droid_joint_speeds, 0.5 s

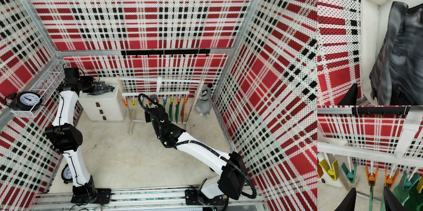R joints 50 84 70 2 32 5, 367 -18 339, 94 28 -17, 29 -96 0, 41. L joints 11 122 131 -42 17 94, 588 374 314, 85 -11 -52, -52 -3 -85, 36. Camera -122 -62 885, 67 1 -75, 1 -100 0

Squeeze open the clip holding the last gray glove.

[0.00, 0.00, 0.00, 0.00, 0.00, 0.00, 0.53, 0.00, -0.02, -0.02, 0.01, 0.00, -0.01, 0.60]
